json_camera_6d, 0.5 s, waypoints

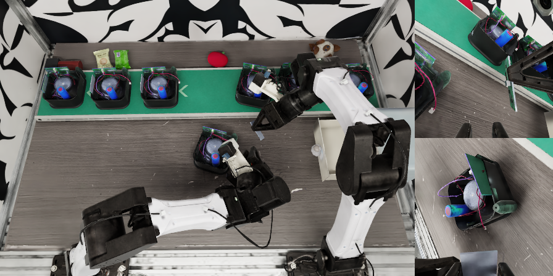R 139 -34 835, -67 45 59, 54 -25 80, 26. L 115 39 822, 11 -68 72, 79 -38 -48, 17. Camera 881, -2 -41 -91
{"right": {"position": [0.139, -0.034, 0.835], "rotation": [-0.506, -0.859, 0.074, 0.543, -0.251, 0.801], "gripper": 0.026}, "left": {"position": [0.115, 0.039, 0.822], "rotation": [-0.608, -0.624, -0.491, 0.786, -0.384, -0.485], "gripper": 0.017}}

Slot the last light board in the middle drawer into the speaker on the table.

{"right": {"position": [0.140, -0.034, 0.835], "rotation": [-0.507, -0.859, 0.068, 0.546, -0.259, 0.797], "gripper": 0.023}, "left": {"position": [0.141, 0.024, 0.805], "rotation": [-0.692, -0.569, -0.444, 0.715, -0.457, -0.528], "gripper": 0.024}}
